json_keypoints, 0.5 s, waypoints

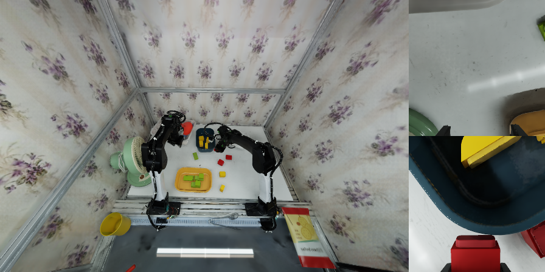R 402 -49 72, 18 30 -94, 86 -51 0, 31. L 374 256 155, 0 -1 -100, -28 -96 1, 43. Camera -148 66 854, 66 -1 -75, 1 -100 2
{"right": {"points": [380.0, -84.4, 184.5, 379.7, -35.8, 71.9, 423.4, -61.7, 72.0]}, "left": {"points": [374.6, 257.0, 274.8, 365.2, 225.8, 155.1, 382.7, 286.3, 154.5]}}

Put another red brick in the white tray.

{"right": {"points": [428.5, -146.3, 245.2, 455.1, -121.0, 130.5, 464.8, -138.5, 130.7]}, "left": {"points": [374.5, 257.1, 274.8, 365.2, 226.0, 155.1, 382.7, 286.1, 154.5]}}
